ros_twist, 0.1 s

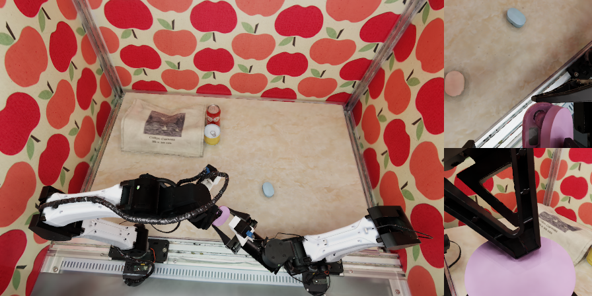R 53 20 225, 59 81 -1, 80 -58 12, 58. L 71 59 270, 33 -51 -80, -58 -77 26, 63. Camera -182 24 974, 54 1 -84, 6 -100 2

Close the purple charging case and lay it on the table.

right_twist: {linear: {x: 0.000, y: 0.000, z: 0.000}, angular: {x: 0.00, y: 0.00, z: 0.00}}
right_gripper: {position: 0.045}
left_twist: {linear: {x: -0.059, y: -0.075, z: 0.003}, angular: {x: -0.25, y: 0.01, z: -0.02}}
left_gripper: {position: 0.059}
